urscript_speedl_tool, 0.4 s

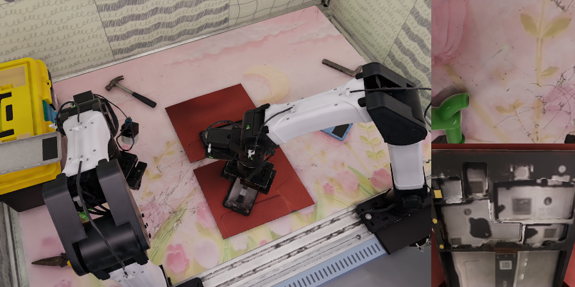R 81 817 376, 0 100 0, 92 0 -40, 73. L -223 749 354, 0 100 -2, 95 -1 -30, 89. Camera 837, 0 86 52, 100 0 0

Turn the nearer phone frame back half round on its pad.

speedl(in_tool([0.000, -0.002, -0.054, 0.01, 0.00, 0.01]), a=5) # right
rq_move(61) # right
speedl(in_tool([0.000, 0.000, 0.000, 0.00, 0.00, 0.00]), a=5) # left
rq_move(0) # left
